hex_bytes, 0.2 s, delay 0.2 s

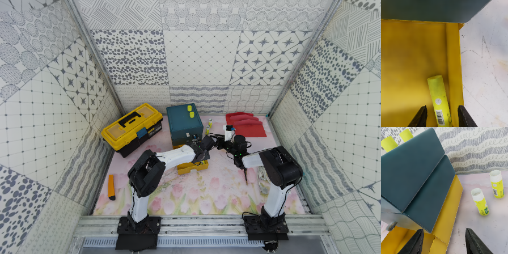R 148 769 554, -65 19 74, 71 48 50, 46. L 63 818 453, 13 88 46, 96 -23 16, 33. Camera 901, 0 77 63, 100 0 0

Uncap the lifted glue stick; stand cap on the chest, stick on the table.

80080080080080080079D7D07FB8558007FC8199C6
